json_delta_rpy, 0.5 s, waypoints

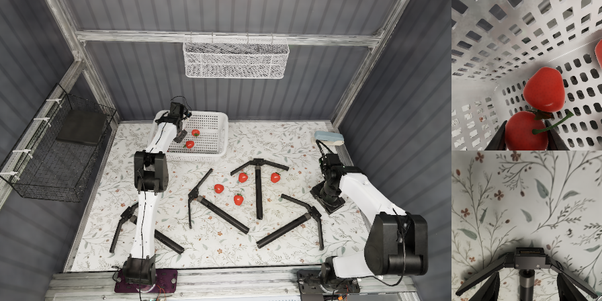R 253 -330 85, 7 -15 -99, -88 -48 1, 58. L 628 293 43, 51 21 -83, -39 -81 -44, 36. Camera -122 60 912, 60 -2 -80, 0 -100 2

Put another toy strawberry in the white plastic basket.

{"right": {"position": {"x": 0.0, "y": 0.0, "z": 0.1}, "rotation": {"roll": 0.0, "pitch": -0.1, "yaw": 0.0}, "grip": 0.63}, "left": {"position": {"x": -1.2, "y": -1.0, "z": -3.9}, "rotation": {"roll": 0.3, "pitch": 0.4, "yaw": -0.1}, "grip": 0.33}}
